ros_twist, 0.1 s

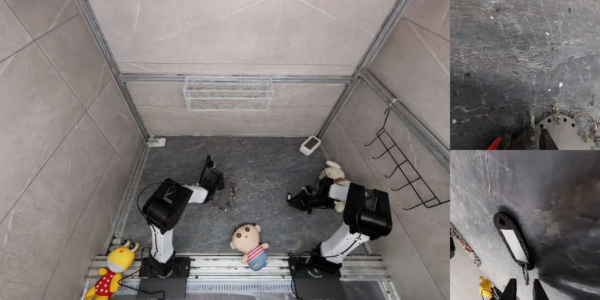R 279 -273 22, 21 69 -69, -56 -49 -66, 14. L 406 104 24, 69 -17 -70, 3 -97 25, 24. Camera -96 75 905, 63 -1 -78, 0 -100 1

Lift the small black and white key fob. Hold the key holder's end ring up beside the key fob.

right_twist: {linear: {x: -0.017, y: 0.009, z: -0.008}, angular: {x: 0.02, y: 0.13, z: -0.01}}
right_gripper: {position: 0.014}
left_twist: {linear: {x: 0.000, y: 0.000, z: 0.000}, angular: {x: 0.00, y: 0.00, z: 0.00}}
left_gripper: {position: 0.024}
